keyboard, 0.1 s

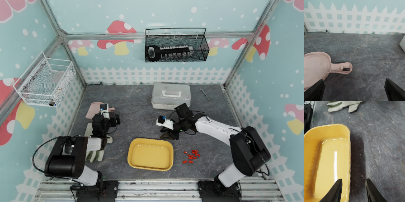R 65 768 371, -73 68 -3, 11 17 98, 40. L -248 768 510, 5 34 94, 100 -6 -3, 89. Camera 879, 1 78 62, 100 -1 0

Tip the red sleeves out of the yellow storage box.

-
